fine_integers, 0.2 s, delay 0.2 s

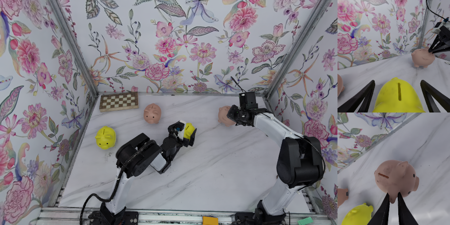R 469 -253 127, 62 6 -78, -36 -86 -35, 15. L 407 -11 110, 87 -50 2, -50 -87 1, 93. Camera -136 62 884, 64 2 -77, 1 -100 -1
46898,-25327,12722,-26817,6920,-9096,1515,40736,-1144,11020,19062,-4988,19421,9338

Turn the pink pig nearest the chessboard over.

47316,-25775,10724,-26825,7420,-9421,930,40735,-1142,11012,19063,-4989,19420,9356
